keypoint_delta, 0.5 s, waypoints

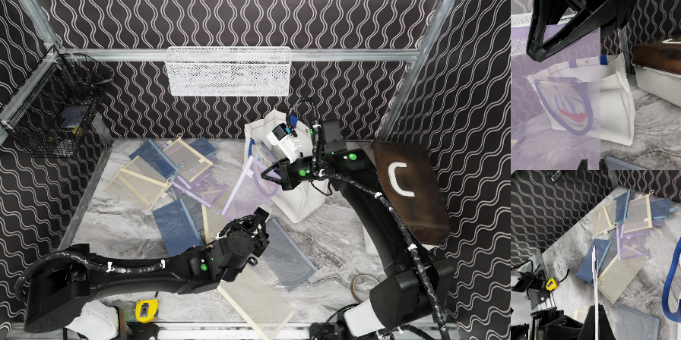R 30 575 451, -82 52 25, 51 43 75, 3. L 17 677 384, 44 25 86, 84 23 -50, 12. Camera 885, 0 78 63, 100 0 0

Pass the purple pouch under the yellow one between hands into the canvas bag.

R499502502503501502498497495 L501499499519505489484495511
